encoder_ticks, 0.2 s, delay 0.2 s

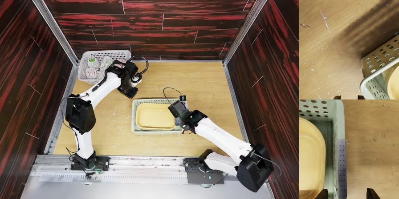R joints 39 68 45 -46 26 32, 237 -201 123, 53 -14 -84, 0 -99 17, 39. L joints -29 114 100 -67 1 5, 366 99 124, 13 -9 -99, -56 -83 0, 15. Camera -102 -33 916, 49 2 -87, 2 -100 -2
2493,2821,2563,1521,2348,2407,39,1715,3348,3188,1291,2065,2106,15

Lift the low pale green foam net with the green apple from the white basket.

2491,2810,2594,1566,2340,2398,40,1739,3362,3224,1322,2036,1886,15
